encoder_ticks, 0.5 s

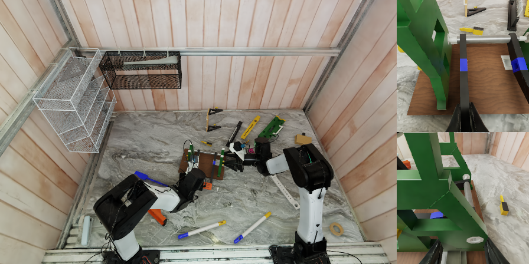R joints 13 124 55 37 -60 -29, 403 -66 39, 23 94 -26, 97 -24 -1, 50. L joints -46 99 35 25 -28 -20, 336 75 39, 82 -17 -55, -20 -98 -1, 10. Camera -123 71 887, 63 -2 -78, -2 -100 0
2195,3457,2672,2473,1368,1723,50,1527,3177,2450,2334,1728,1820,10

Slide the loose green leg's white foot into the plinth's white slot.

2196,3460,2672,2479,1370,1730,17,1529,3176,2450,2337,1723,1818,0
